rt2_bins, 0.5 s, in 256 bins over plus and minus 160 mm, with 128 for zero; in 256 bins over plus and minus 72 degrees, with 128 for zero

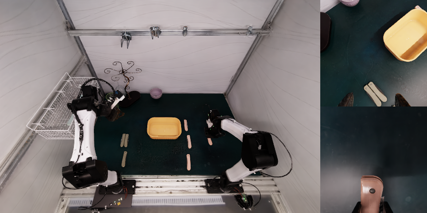R 296 -285 47, 14 -3 -99, -3 -100 3, 24. L 319 289 305, 49 -43 -76, -68 -73 -2, 49. Camera -124 68 879, 64 -1 -77, -1 -100 0

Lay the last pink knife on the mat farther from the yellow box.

0 128 128 110 128 128 128 198 142 114 91 123 131 104 102
